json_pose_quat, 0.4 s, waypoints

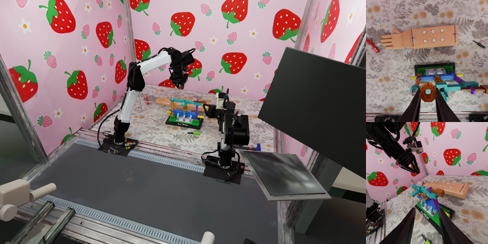R 241 -147 193, 64 77 0, 72 -59 -37, 45. L 345 49 236, 35 -1 -94, -4 -100 -1, 26. Camera -871 -350 872, 78 25 -58, 30 -95 0
{"right": {"position": [0.241, -0.147, 0.193], "rotation": [0.415, -0.685, -0.177, -0.572], "gripper": 0.045}, "left": {"position": [0.345, 0.049, 0.236], "rotation": [0.001, -0.984, 0.020, -0.179], "gripper": 0.026}}

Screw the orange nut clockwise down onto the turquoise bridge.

{"right": {"position": [0.239, -0.141, 0.197], "rotation": [0.265, -0.648, -0.278, -0.658]}, "left": {"position": [0.315, 0.079, 0.236], "rotation": [0.025, -0.962, -0.129, -0.239], "gripper": 0.000}}
